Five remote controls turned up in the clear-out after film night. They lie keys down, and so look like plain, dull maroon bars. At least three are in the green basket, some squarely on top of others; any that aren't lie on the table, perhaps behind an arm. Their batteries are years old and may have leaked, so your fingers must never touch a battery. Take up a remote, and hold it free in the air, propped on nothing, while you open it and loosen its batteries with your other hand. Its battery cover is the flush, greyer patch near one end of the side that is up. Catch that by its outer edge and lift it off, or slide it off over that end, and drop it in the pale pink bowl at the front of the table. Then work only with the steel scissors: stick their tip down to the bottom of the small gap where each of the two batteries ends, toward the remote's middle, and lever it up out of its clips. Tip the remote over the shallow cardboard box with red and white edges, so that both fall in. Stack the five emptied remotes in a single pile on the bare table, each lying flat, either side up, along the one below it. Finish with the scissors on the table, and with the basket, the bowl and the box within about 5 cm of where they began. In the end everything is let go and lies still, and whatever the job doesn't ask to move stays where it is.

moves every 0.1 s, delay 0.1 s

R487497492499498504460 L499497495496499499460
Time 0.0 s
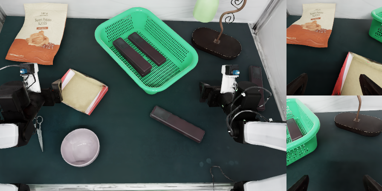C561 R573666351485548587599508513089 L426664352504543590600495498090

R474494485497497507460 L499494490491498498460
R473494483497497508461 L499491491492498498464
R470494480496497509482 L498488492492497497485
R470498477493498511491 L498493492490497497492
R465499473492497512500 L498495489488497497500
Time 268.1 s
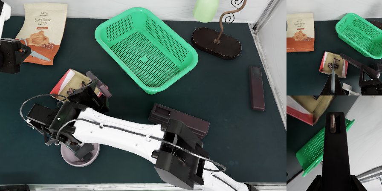C561 R477642334529535589449427545046 L436608339528566570596485476004

hold
hold
R500497500
R499496500
R500495500
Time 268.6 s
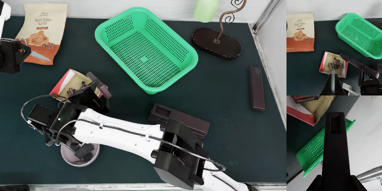C561 R477643334529535589449427545046 L436608339528566570596485476004

R500495500
R500496500
R500497500
hold
hold
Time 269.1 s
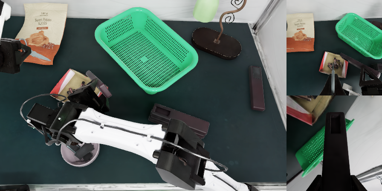C561 R477642334528535589449426545046 L436608339528566570596485476004

hold
R504486499
R509472498
R517467496495501507490
R523466494490502514490
R532475492487502518490
R540487491485503518490
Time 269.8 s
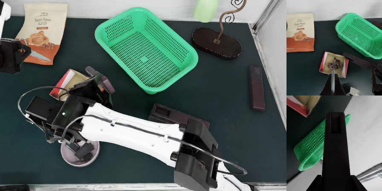C561 R482631332525540588455424547046 L436608339528566570596485476004

R532501494487503514490
R528506494487503516490
R526508493487502518490
R524509493488502516490
R526502494488502519490
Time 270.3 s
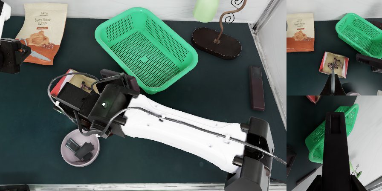C561 R497627328520555581467426559046 L436608339528566570596485476004

R526500493488502521490
R522505493489502518490
R523503492488502519490
R523504492487502520490
R521507492488501517490
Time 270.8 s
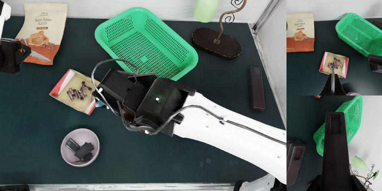C561 R511623325510567574483428568046 L436608339528566570596485476004

R523505492487501519490
R523505491487501521490
R517508493488500517490
R518507492487500519490
R518509491486498520490
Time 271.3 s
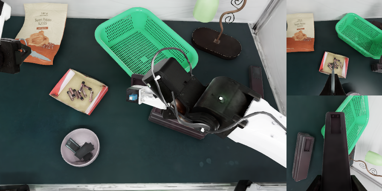C561 R528622321497577564503436577046 L436608339528566570596485476004

R513511492487498516490
R514510491487497518490
R513511490486496521490
R518519489483496523490
R518519490484496525490
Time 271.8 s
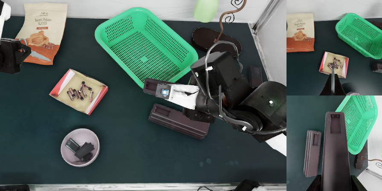C561 R542625317484583554519449584046 L436608339528566570596485476004

R508523489484494526490
R503528490484493527490
R496533492485492528490
R493536495487492529490
R487525498492492524490
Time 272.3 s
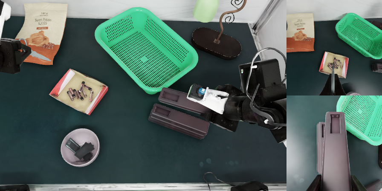C561 R554638313466586538534473590046 L436608339528566570596485476004

R485520500493493525490
R484519503492494527490
R488527502491495526490
R490528500492496522490
R489521500496495519490
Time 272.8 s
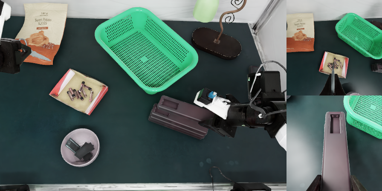C561 R555651311448581528539493592046 L436608339528566570596485476004

R488511502499495516490
R489509504500495513490
R489509502500496511490
R490510501500497510490
R491509500499497509490
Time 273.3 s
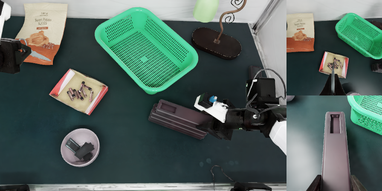C561 R555658312441577525537498593046 L436608339528566570596485476004

R491508501499497509490
R491507501499498509490
R492508500498498509490
R492507499498498509490
R492505500498498509490
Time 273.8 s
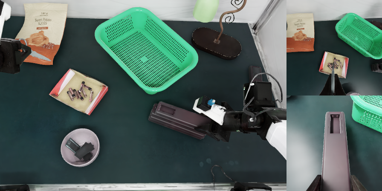C561 R555661312441576526537497593046 L436608339528566570596485476004

R491502499498498508490
R491500499498498508490
R491500498498498508490
R491500498497498508490
R491500497497498508490
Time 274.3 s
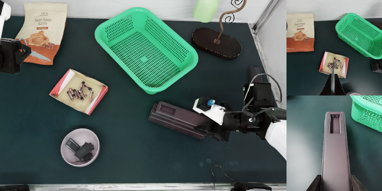C561 R555662312441576526537497593046 L436608339528566570596485476004

R491500497497498508490
R493498498499498507490
R495498499499499505490
R497498500
hold
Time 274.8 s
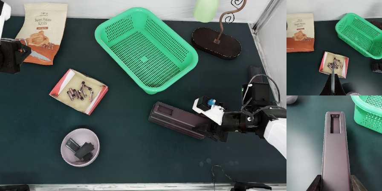C561 R553663312436573524536501593046 L436608339528566570596485476004

hold
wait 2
R501503500501500500490
R501505500
R501507499
R501508500
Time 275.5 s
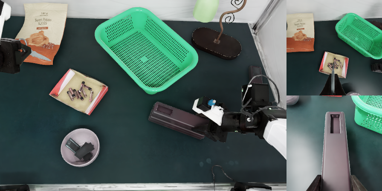C561 R552663312434572523535502594046 L436608339528566570596485476004

R501507501
R501507501
R501507501
R501507501
R501508501
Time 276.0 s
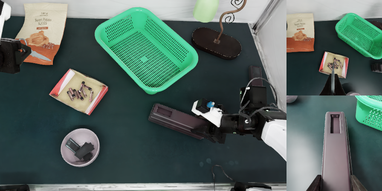C561 R552666311434571523535502594046 L436608339528566570596485476004

R501509500
R502511499
R500500500500500500490
R500500500
hold
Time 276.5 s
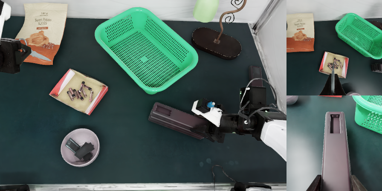C561 R552666312432569525535500594046 L436608339528566570596485476004

hold
R501501500500500499518
R501501500500500499518
R501501500500500499516
hold
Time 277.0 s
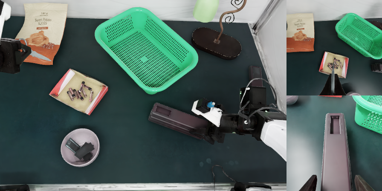C561 R552666312432569525535500594063 L436608339528566570596485476004

R501485500
R501468500
R510454510501501499500
R518448517500502499500
R522467516497510500500
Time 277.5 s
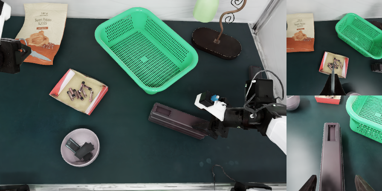C561 R553656316433569528536497593063 L436608339528566570596485476004

R520486510495516501500
R520501509493521501500
R526504518495525500500
R533506527496527499500
R538507533498528499500
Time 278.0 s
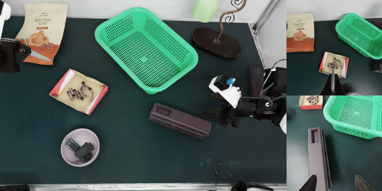C561 R561649322439569538553500585063 L436608339528566570596485476004

R530506526498522499500
R532507526498522498500
R536507526499524498500
R530505522500520498500
R535505522500522498500
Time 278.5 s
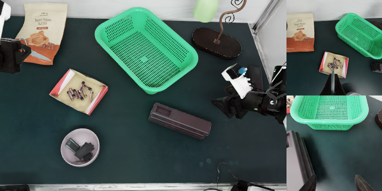C561 R572651331451570551574503567063 L436608339528566570596485476004

R538506521500523498500
R548508521499527498500
R552508520499529498500
R553507516499530497500
R554506514500530497500
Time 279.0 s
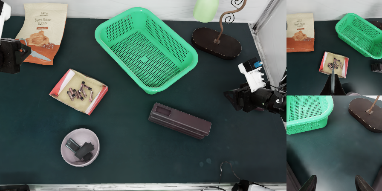C561 R586653337467571562590504544063 L436608339528566570596485476004

R541504510500522497500
R542505507500522498500
R545505505500523498500
R540503504501520497500
R540503503501520497500
